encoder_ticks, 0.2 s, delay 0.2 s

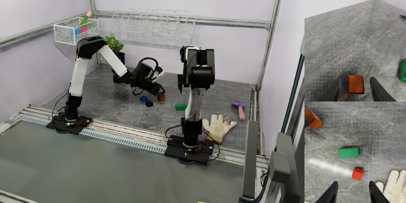R joints 18 72 57 -55 0 0, 258 -221 132, 32 10 -94, 31 -95 0, 52. L joints -50 109 53 24 -13 -6, 347 -52 69, 69 -49 -53, -58 -81 0, 50. Camera -901 -447 735, 82 29 -49, 33 -94 0
2256,2863,2691,1419,2052,2043,52,1480,3288,2655,2317,1900,1979,50

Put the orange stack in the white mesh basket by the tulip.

2256,2863,2691,1418,2052,2043,52,1483,3351,2649,2384,1904,1981,51
